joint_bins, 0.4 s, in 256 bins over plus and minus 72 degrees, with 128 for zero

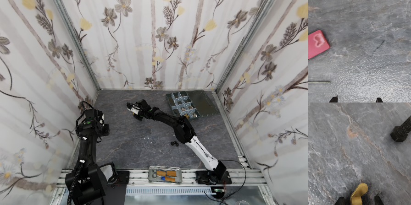R joints 46 155 131 -20 -8 -24, 452 209 24, 39 62 -69, 91 -35 20, 28. L joints 20 64 50 -55 5 8, 237 376 137, 37 5 -93, 17 -98 1, 40. Camera -130 69 884, 63 -1 -77, 0 -100 2

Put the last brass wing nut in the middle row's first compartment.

128 127 126 129 128 128 72 128 128 128 128 128 128 106
